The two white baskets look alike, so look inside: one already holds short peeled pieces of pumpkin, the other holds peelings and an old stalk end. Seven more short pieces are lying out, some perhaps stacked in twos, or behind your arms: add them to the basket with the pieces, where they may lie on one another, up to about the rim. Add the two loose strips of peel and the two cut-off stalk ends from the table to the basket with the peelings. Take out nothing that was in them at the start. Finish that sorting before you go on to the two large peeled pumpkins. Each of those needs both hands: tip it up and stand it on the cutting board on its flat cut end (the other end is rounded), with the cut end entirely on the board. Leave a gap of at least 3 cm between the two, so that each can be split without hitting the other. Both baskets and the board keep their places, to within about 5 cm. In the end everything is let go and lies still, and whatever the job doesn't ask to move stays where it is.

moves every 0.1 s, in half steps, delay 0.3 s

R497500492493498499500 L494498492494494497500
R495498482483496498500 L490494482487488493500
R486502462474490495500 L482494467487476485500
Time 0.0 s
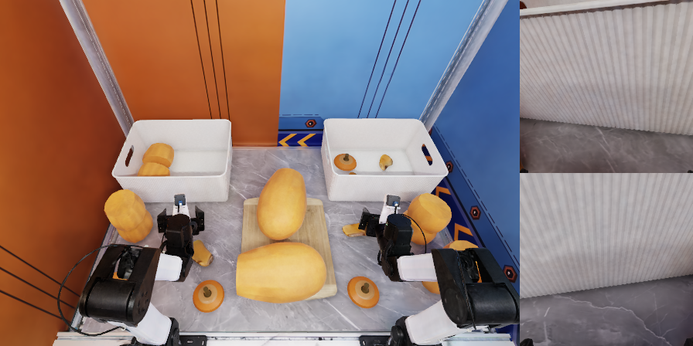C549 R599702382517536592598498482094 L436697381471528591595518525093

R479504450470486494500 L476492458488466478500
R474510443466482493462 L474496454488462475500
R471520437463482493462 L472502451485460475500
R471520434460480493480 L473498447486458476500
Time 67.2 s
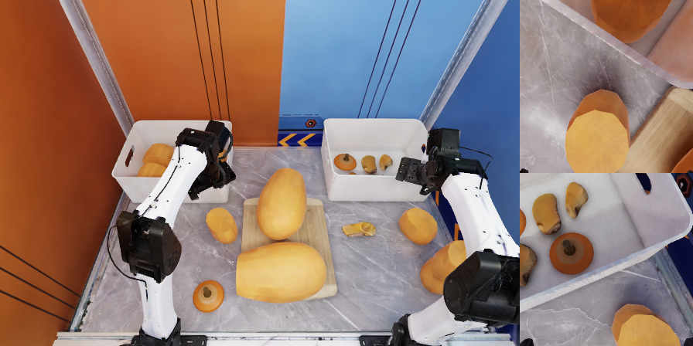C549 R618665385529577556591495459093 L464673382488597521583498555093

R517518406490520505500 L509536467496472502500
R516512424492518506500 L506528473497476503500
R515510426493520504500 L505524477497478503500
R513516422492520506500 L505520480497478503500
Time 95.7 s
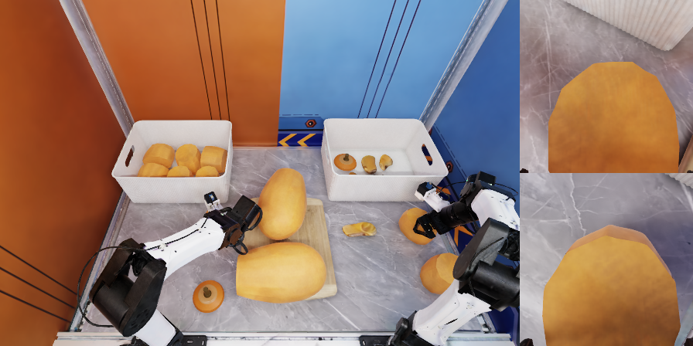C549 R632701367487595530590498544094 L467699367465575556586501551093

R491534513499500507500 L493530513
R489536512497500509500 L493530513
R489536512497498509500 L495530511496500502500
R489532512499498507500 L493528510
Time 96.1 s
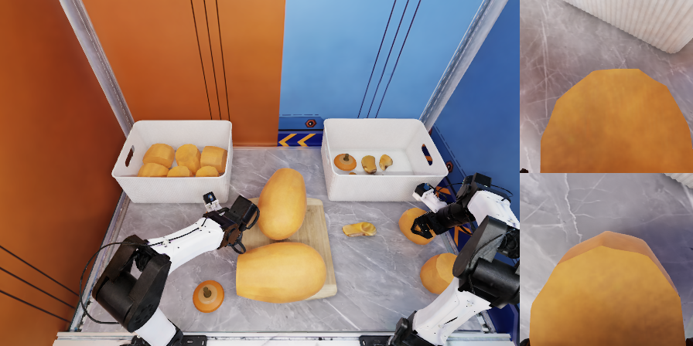C549 R632704369488594531590498544094 L466701369465575556586501551093

R489528509499498507500 L496526507
R488522507497498506500 L499520504
R490518507497500506500 L500520503
R490518507497500506500 L499518501
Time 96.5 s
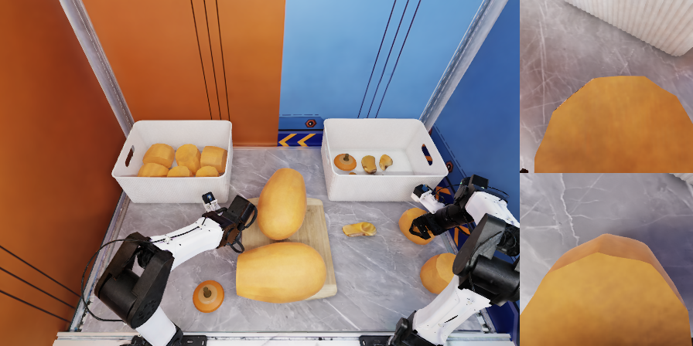C549 R632706369487594531590498544094 L465703370465575556586501552093

R492518506497500506500 L499518501
R493516504497500506500 L500518500
R494508503 L500516500
R494502503 L500510500
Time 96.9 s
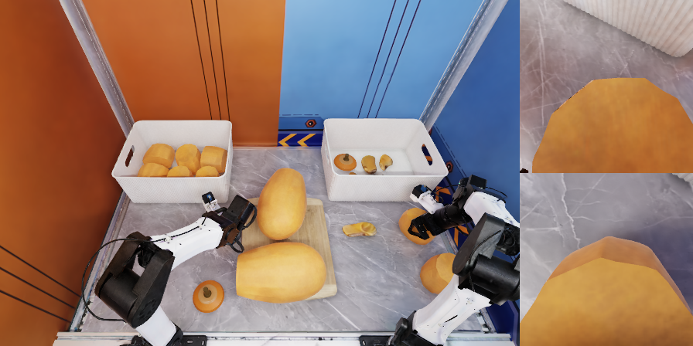C549 R631707370487594530590498544094 L465704370465575556586501552093

R496498502
hold
hold
hold
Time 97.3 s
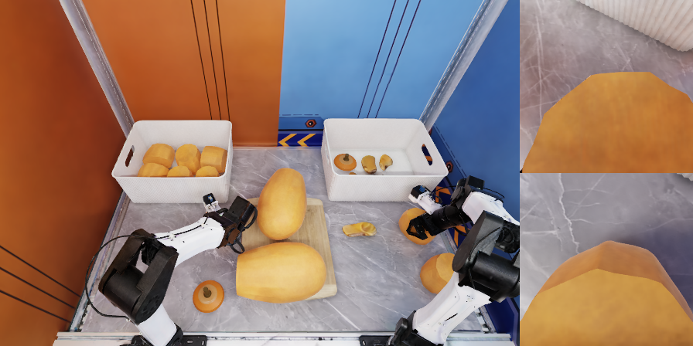C549 R631709370486594530590500544094 L465706370465576555586503551093

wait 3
R496498502500498503465
R496500502500498503465
R492470503504498504470
R488440507507498504470
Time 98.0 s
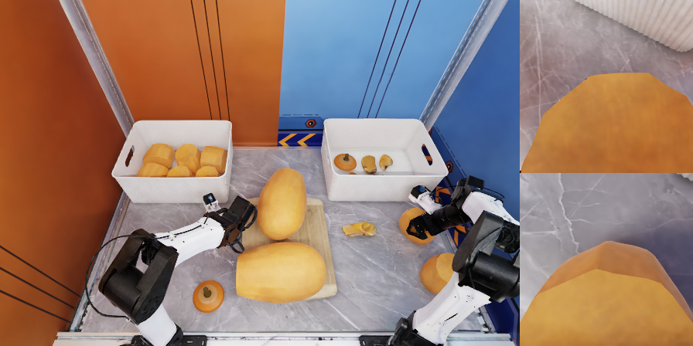C549 R631709370486594530590499543092 L465706370465576555586503551093

R489426509510498504470
R481406512513502501490
R476388516517504497490
R477376519518506492490
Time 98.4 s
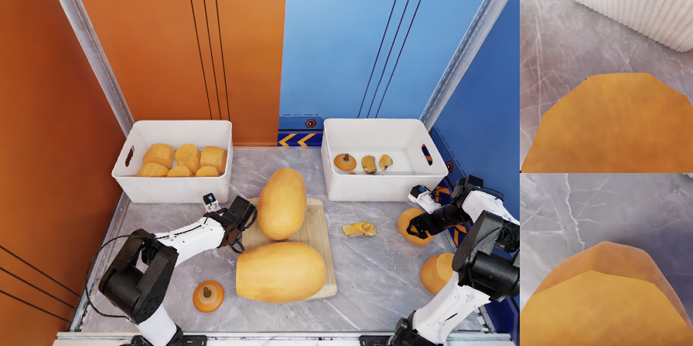C549 R629708369483595527590503544089 L465706370465576555586503551093

R463370522522506491490
R450378519522506491490
R441390513520508491490
R462412511517508491490
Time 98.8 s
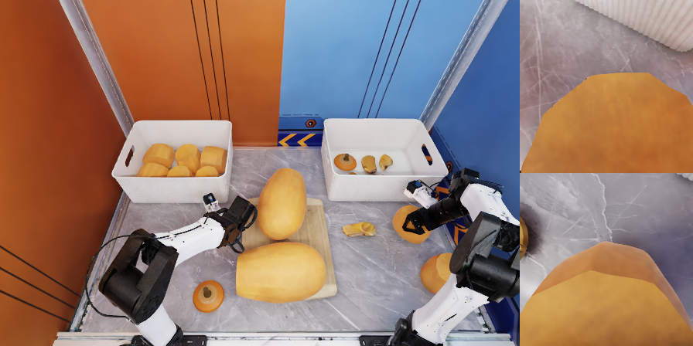C549 R623701369480595524589508545089 L465706370465576555586503551093

R466416512517508491490
R464416515520508491490
R454408517521508489490
R464410518524508489490
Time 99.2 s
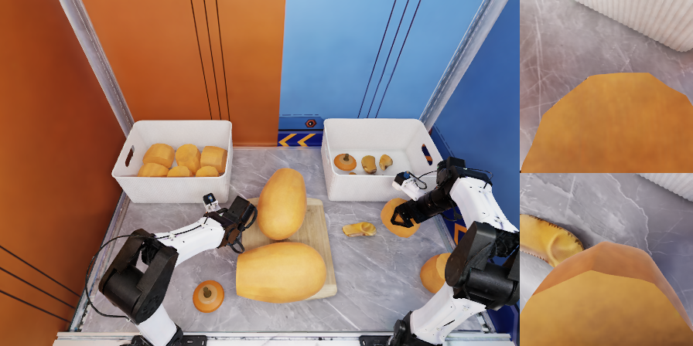C549 R610693369477595523588510546089 L465706370465576555586503551093

R461408518527508492490
R460410517527508492490
R450410516525508494490
R462416520527506492490
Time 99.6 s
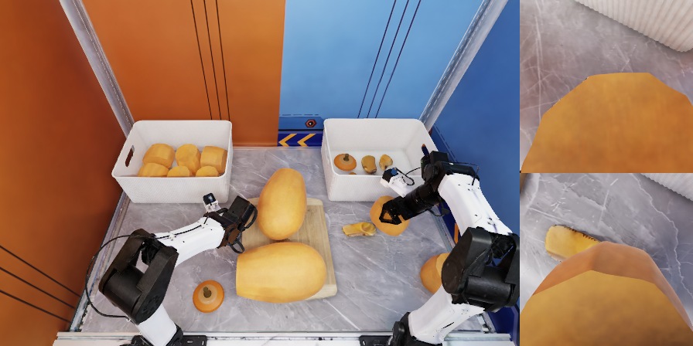C549 R601689369477595520588511547089 L465706370465576555586503551093

R460414520528508493490 L500500500499500501465
R457412520530508495490 L499498501500500500465
R448408520531508496490 L496500499499500501472
R460412523531508496490 L497500500499500501472
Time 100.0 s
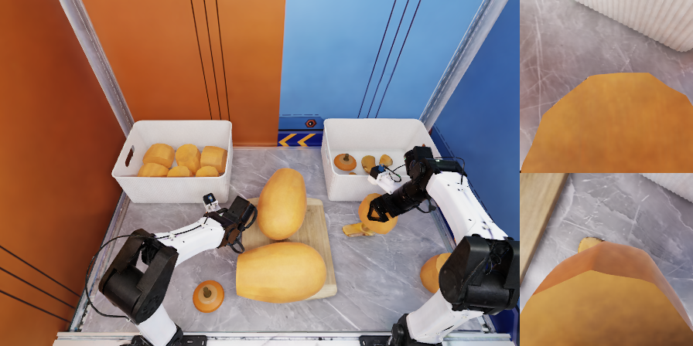C549 R591685368477595520587511548089 L465706370465576555586503551093

R457410523531508499490 L493476504504498504472
R454410523531510499490 L489454509509496505490
R444408522533510500490 L485434513513494507490
R458414524533508500490 L486432515514494505490
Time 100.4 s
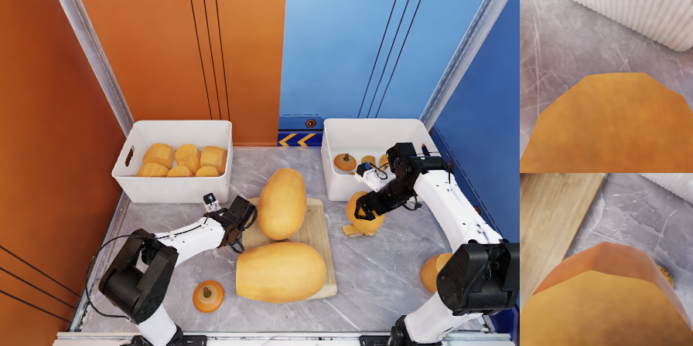C549 R579681367476595519586512549089 L465706371465576555586502551087

R456414524534508502490 L489406517517496505490
R453412524535510503490 L491380522520498502490
R443408526537510504490 L492354526524500501490
R457414528536508506490 L500362535528500496490
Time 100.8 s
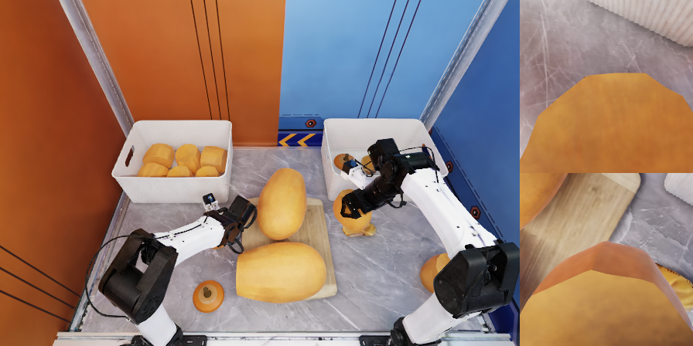C549 R568677365476595519586512550089 L464706369463577552586506551087

R480420533534510505490 L504380537532500495490
R476422535534512505490 L500380535530502495490
R457418534536510506490 L495368534530506495490
R433414533536508509490 L493342540532508492490
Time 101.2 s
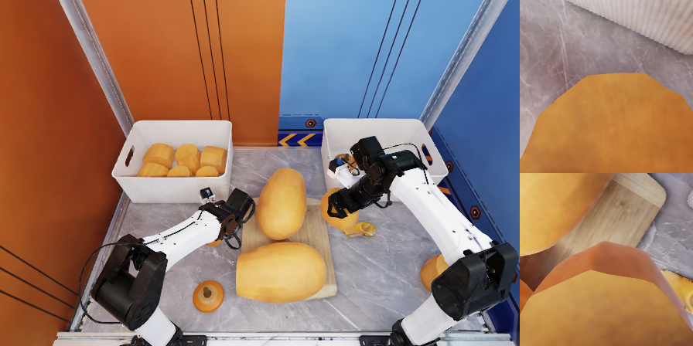C549 R558673364475595521585511551089 L463697368462578550586509550087

R446422534534506510490 L499350542536506490490
R473434540533510509490 L503370538535504492490
R470436541533512509490 L498376537534506493490
R452428543534512510490 L494366538531508493490
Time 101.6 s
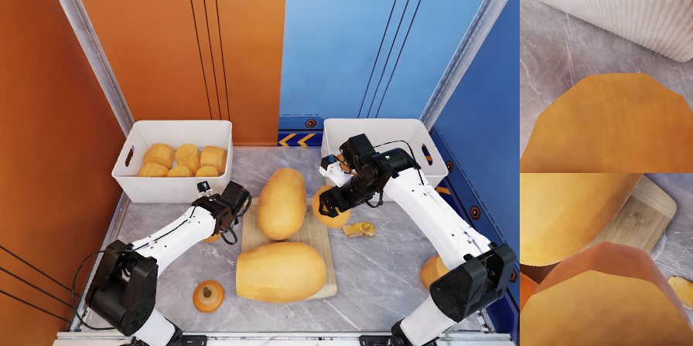C549 R550668362474594523585510552089 L461690369464578551587509548087

R426420541537510513490 L487340546535510492490
R439422542536508514490 L494346547541506492490
R466428545534510513490 L498364540541506492490
R463426548536512514490 L496368543539508493490
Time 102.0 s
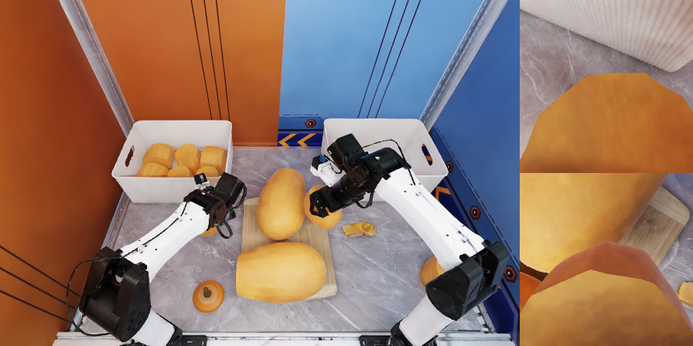C549 R543667362474594524585510551089 L460684371467579551589509544087

R445422547539512514490 L488358551538510492490
R451422547539512514490 L490360554541506492490
R435420540537508519490 L491346563546508491490
R455422545537512519490 L500366552542508493490
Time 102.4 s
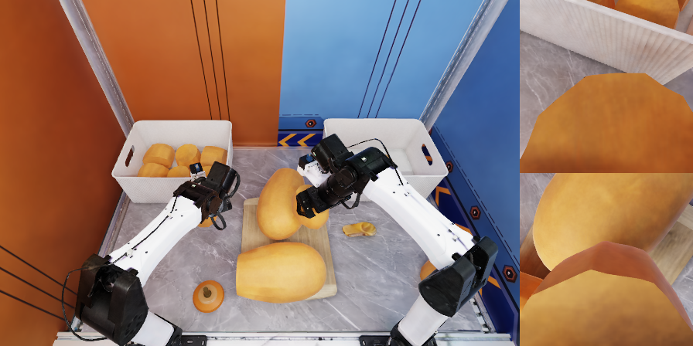C549 R535665361473593525585510552089 L458676373470578554591507541087

R442420550539512520490 L492366567542510493490
R430420552540514521490 L484364584544512494490
R439420553539512520490 L488378577541508494490
R429420549539512523490 L490376584544510494490
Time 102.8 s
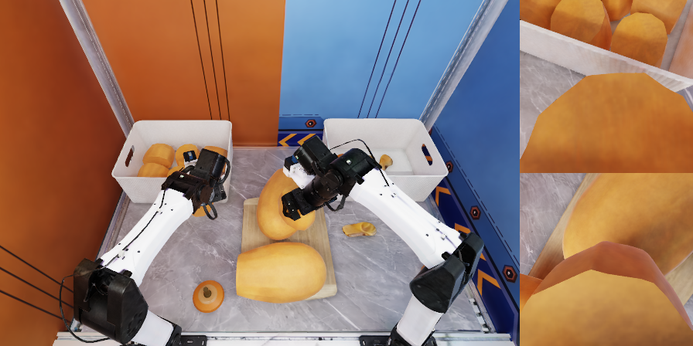C549 R526664359472592526584511554089 L455667377473577558593504538087

R449420551539512523490 L501382572544510494490
R437420553540514524490 L496378589545512496490
R423422556542514526490 L486374605548512496490
R434420556540512524490 L492376594548510496490
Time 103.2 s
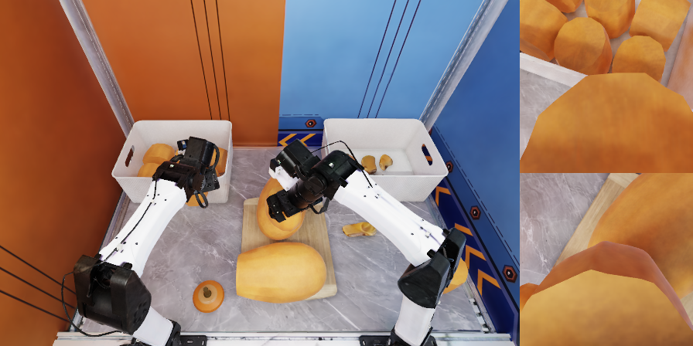C549 R516664358471592527583510554089 L451663384475576559594504534087

R424422555540512527490 L491374601551510496490
R449418557538514527490 L501376578551510496490
R461412559539514526490 L507374572551508496490
R448420564540514527490 L497374585552510497490
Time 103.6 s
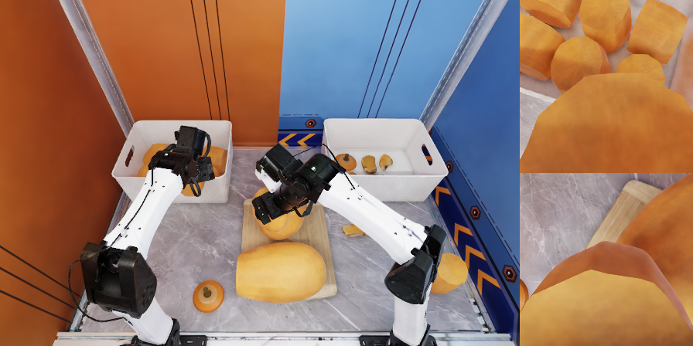C549 R507666357471591529583509555089 L448662391477577560595504531087

R454418561540514527490 L500374579551508496490
R462420561539514526490 L500374574551506496490
R444424557538512527490 L496372584552506497490
R452418560539512528490 L501370575552508497490
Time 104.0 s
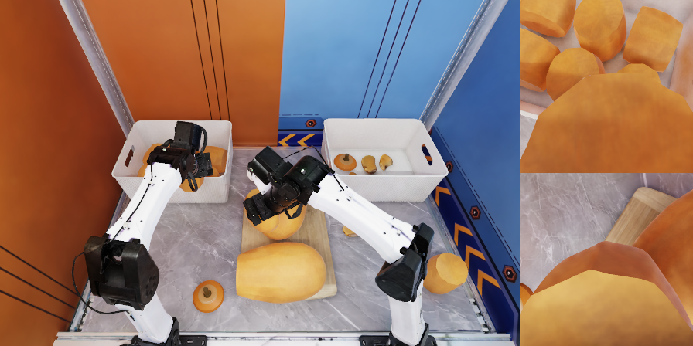C549 R502667358470591530584509554089 L447662396480577561596504527087

R460414561539512528490 L502370571552506497490
R448420558539512528490 L494372579554508498490
R455418559538514527490 L498370575552506497490
R460416561538512527490 L501370572552504497490
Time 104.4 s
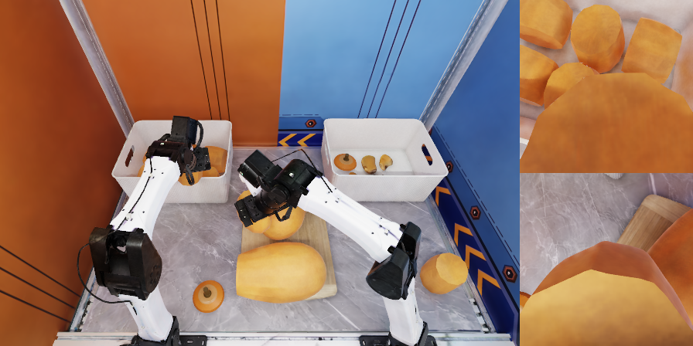C549 R497669358470590531584509554089 L445662402481576562597504525087

R465414558538512527490 L503368564552504497490
R476406557538512527490 L506366555552504497490
R479402560539514528490 L507364554554504495490
R454416564539512528490 L495368578555506497490
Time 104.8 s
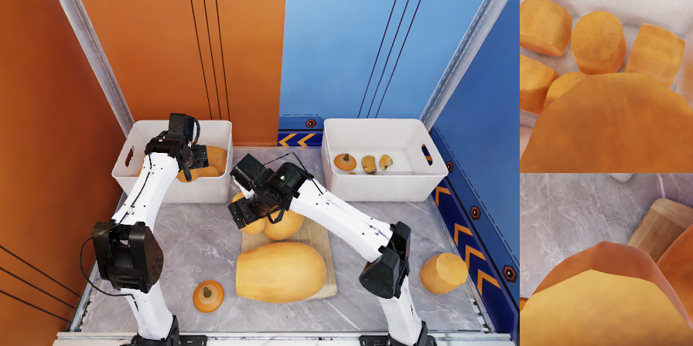C549 R493671358470590532584509554089 L443663405482577562597504523087

R454418564539512528490 L495368578554506498490
R457418561539512528490 L497368574554504498490
R471412558536512529490 L503366558554504498490
R481404559538514527490 L509362549554504498490
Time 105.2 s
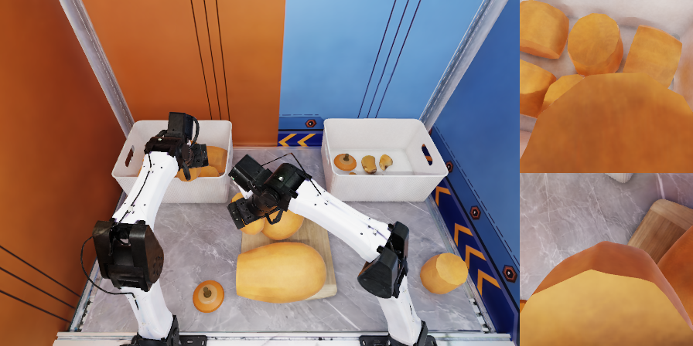C549 R492672359470590533584508554089 L443663407484577562598503522087

R482402560538514527490 L510360548555504497490
R482402560538514527490 L510360548555502497490
R455422559536512529490 L500366574555506500490
R430450555533510526490 L488380595552510500490
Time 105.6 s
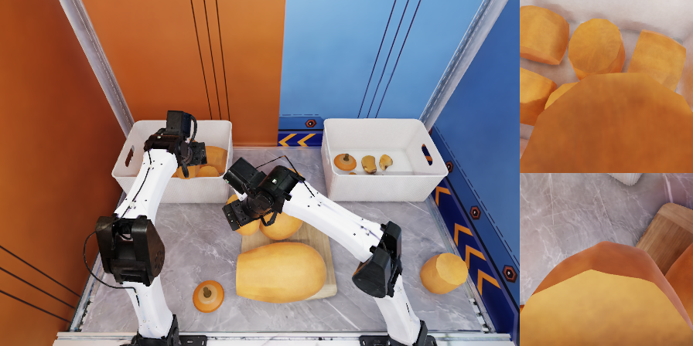C549 R489673359470590533584508554089 L442664409484576562598504521087

R431466545528506523490 L486404588545508501490
R423506541523506516490 L476450598534510502490
R420538535517504511490 L475492600524512503490
R414548540516506509490 L475508611521516504490
